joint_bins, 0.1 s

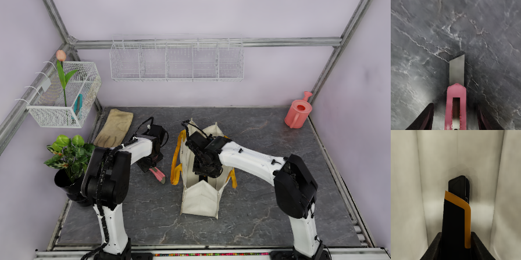R joints 48 118 95 -54 5 54, 315 20 74, 23 12 -97, -12 -98 -15, 33. L joints -14 112 71 -38 -19 -58, 389 266 14, 25 27 -93, 73 -68 -1, 53. Camera -115 59 866, 63 -1 -77, -1 -100 0

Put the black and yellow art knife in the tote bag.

128 128 128 128 128 128 0 128 128 128 128 128 128 146
